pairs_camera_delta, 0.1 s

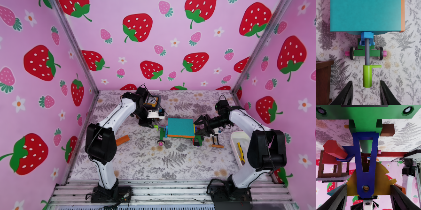R 223 137 844, -78 37 50, -7 75 -65, 67. L -31 110 847, 46 59 66, -8 77 -63, 40. Camera 885, -1 -64 -77

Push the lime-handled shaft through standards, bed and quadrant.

R: position x=+0 y=+0 z=+0 rotation rx=+0.1 ry=+0.0 rz=+0.0 grip=-40 | L: position x=+5 y=+1 z=-2 rotation rx=+1.9 ry=-2.0 rz=+0.9 grip=-1
